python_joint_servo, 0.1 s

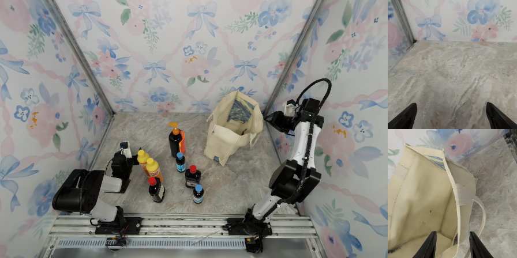R joints -29 100 104 -60 -39 6, 419 -420 289, 69 33 -65, -15 -81 -57, 39. L joints -2 88 13 59 -8 -1, 362 311 94, 95 10 -29, 10 -100 -2, 92. Camera -126 -41 889, 63 0 -78, 0 -100 1
right.servo_j([-0.509, 1.747, 1.822, -1.045, -0.674, 0.107])
right.gripper.move(0.039)
left.servo_j([-0.035, 1.535, 0.225, 1.030, -0.145, -0.010])
left.gripper.move(0.092)

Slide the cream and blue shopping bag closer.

right.servo_j([-0.540, 1.770, 1.804, -1.036, -0.722, 0.085])
right.gripper.move(0.040)
